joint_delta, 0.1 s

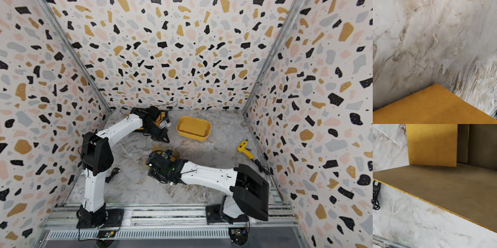R joints 64 88 58 -23 0 84, 175 55 123, 26 54 -80, -24 -77 -60, 0. L joints -29 127 110 -64 36 -10, 362 -5 123, -15 -59 -79, -32 -73 61, 0. Camera -62 -91 791, 64 -3 -77, -3 -100 2

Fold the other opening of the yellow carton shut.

R476526487538483478500 L491461404564500487500
